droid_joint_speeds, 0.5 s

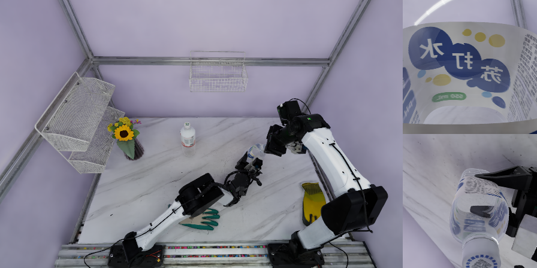R joints 10 92 95 -69 -6 119, 358 -221 241, 36 17 -92, -90 33 -30, 57. L joints -59 153 90 72 -34 23, 398 -193 98, 89 -43 14, -37 -88 -29, 53. Camera -114 67 882, 64 -2 -77, -1 -100 1

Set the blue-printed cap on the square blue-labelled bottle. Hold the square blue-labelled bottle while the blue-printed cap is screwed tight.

[0.00, 0.01, 0.05, -0.04, 0.00, 0.00, 0.38, 0.00, 0.00, -0.01, 0.00, -0.01, -0.01, 0.86]
